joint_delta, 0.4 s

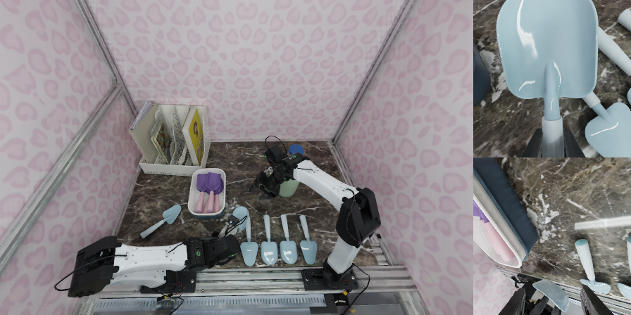R joints 30 102 86 -58 -29 56, 296 -38 154, -5 54 -84, -38 -79 -48, 47. L joints -76 63 26 -15 -30 -32, 146 67 79, 60 -40 -69, -54 -84 2, 20. Camera -119 60 894, 64 -2 -77, -2 -100 1

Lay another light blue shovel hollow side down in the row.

R476520517521368549501 L613484450775609778480
